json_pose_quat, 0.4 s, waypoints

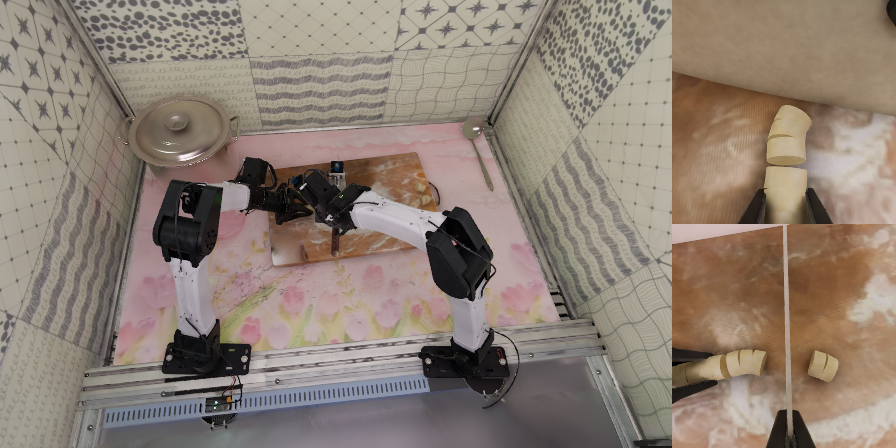R 363 4 107, 62 -4 -79, -3 -100 2, 3. L 402 87 35, 16 -83 -53, -98 -19 1, 23. Camera -185 20 944, 51 -1 -86, 1 -100 2
{"right": {"position": [0.363, 0.004, 0.107], "rotation": [0.015, 0.945, -0.010, 0.326], "gripper": 0.003}, "left": {"position": [0.402, 0.087, 0.035], "rotation": [0.310, 0.679, -0.553, 0.370], "gripper": 0.023}}

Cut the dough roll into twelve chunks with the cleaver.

{"right": {"position": [0.366, 0.015, 0.107], "rotation": [0.015, 0.941, -0.014, 0.338], "gripper": 0.000}, "left": {"position": [0.403, 0.088, 0.037], "rotation": [0.307, 0.677, -0.554, 0.374], "gripper": 0.022}}
